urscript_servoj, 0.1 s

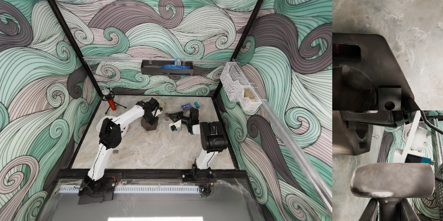R joints -3 97 36 42 -57 -103, 384 -179 155, 55 82 -19, 15 12 98, 20. L joints -42 136 122 -62 2 8, 387 -43 83, 16 -19 -97, -76 -64 0, 34. Camera -146 -61 882, 62 -10 -77, -12 -99 3
servoj([-0.0526, 1.6997, 0.6289, 0.7274, -0.9962, -1.8013]) # right
rq_move(201) # right
servoj([-0.7296, 2.3738, 2.1315, -1.0842, 0.0357, 0.1416]) # left
rq_move(162) # left

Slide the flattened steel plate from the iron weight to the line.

rq_move(255) # right
servoj([-0.7282, 2.3830, 2.1375, -1.0874, 0.0393, 0.1420]) # left
rq_move(220) # left
